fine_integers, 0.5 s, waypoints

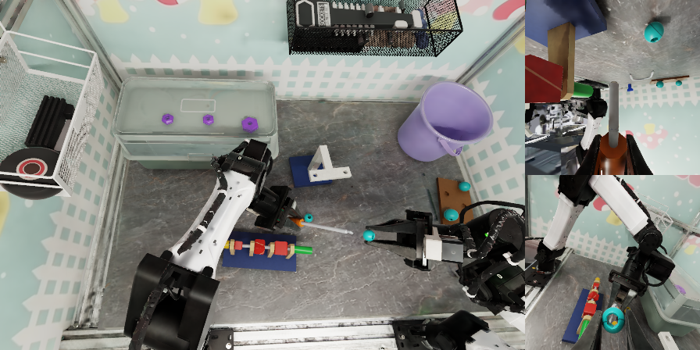R 208 -63 278, 10 99 -6, 93 -7 35, 20. L 267 51 147, -30 -75 -58, 90 -43 9, 18. Camera 127 179 750, 40 -8 -91, -4 -100 7
20782,-6283,27829,-11410,-14822,-15041,1983,26652,5145,14661,20473,12322,-9812,1782

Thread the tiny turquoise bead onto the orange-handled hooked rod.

21137,-4668,27532,-11532,-14756,-15097,0,26635,5183,14643,20451,12350,-9853,0
